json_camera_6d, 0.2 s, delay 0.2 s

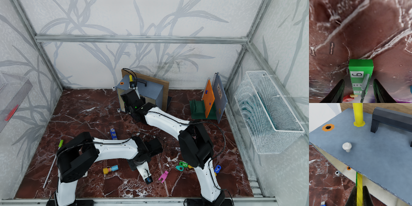R -107 -13 934, -17 -29 94, 98 -12 14, 6. L -84 301 903, -13 45 88, -87 37 -32, 46. Camera 902, 2 -65 -76
{"right": {"position": [-0.107, -0.013, 0.934], "rotation": [-0.075, -0.951, -0.301, 0.983, -0.121, 0.135], "gripper": 0.006}, "left": {"position": [-0.084, 0.301, 0.903], "rotation": [0.472, 0.812, -0.344, -0.872, 0.371, -0.320], "gripper": 0.046}}

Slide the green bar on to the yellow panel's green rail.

{"right": {"position": [-0.106, -0.013, 0.936], "rotation": [-0.070, -0.950, -0.304, 0.985, -0.114, 0.130], "gripper": 0.000}, "left": {"position": [-0.087, 0.303, 0.905], "rotation": [0.468, 0.813, -0.345, -0.873, 0.366, -0.322], "gripper": 0.045}}
